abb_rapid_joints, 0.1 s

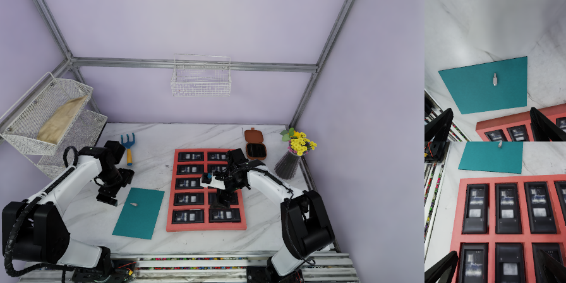R joints 24 94 64 -44 -39 -64, 263 -67 112, -8 65 -75, 100 7 -5, 94. L joints -2 85 67 -72 -1 -79, 250 293 120, -1 0 -100, 97 -23 -1, 94. Camera -98 -54 862, 65 0 -76, 3 -100 3
T_ROB_R: MoveAbsJ [24.2,94.4,64.2,-44.5,-39.0,-63.7], vmax, fine, tool0;
T_ROB_R: g_MoveTo 93.9;
T_ROB_L: MoveAbsJ [-2.3,85.2,66.7,-71.7,-0.7,-79.3], vmax, fine, tool0;
T_ROB_L: g_MoveTo 93.7;

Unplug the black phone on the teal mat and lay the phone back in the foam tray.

T_ROB_R: MoveAbsJ [24.1,92.5,65.7,-45.6,-39.0,-63.9], vmax, fine, tool0;
T_ROB_R: g_MoveTo 94.5;
T_ROB_L: g_MoveTo 94.6;
